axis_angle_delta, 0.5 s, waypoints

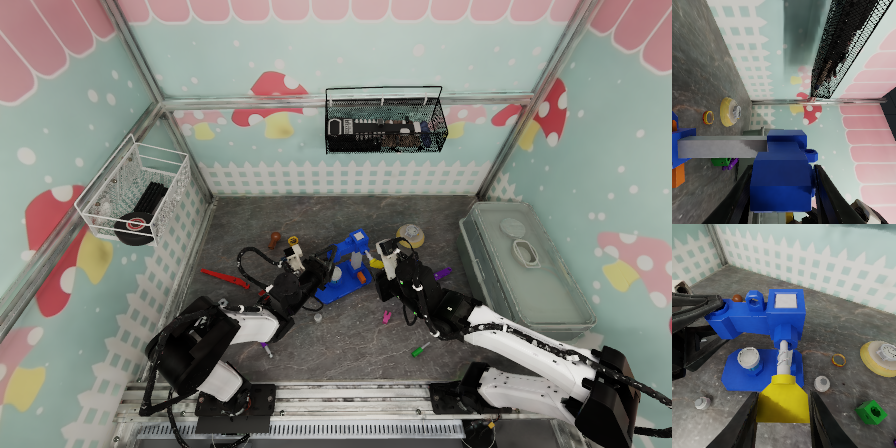R 278 -71 211, 78 41 -47, 47 -88 1, 37. L 329 52 195, 79 -61 4, -4 2 100, 42. Camera -115 47 883, 63 -1 -78, -1 -100 0

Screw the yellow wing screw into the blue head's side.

right position: 1.1 0.7 -0.4; rotation: -0.69 0.70 -0.20 0.3; gripper: 2.5
left position: 0.0 0.0 0.0; gripper: 2.7
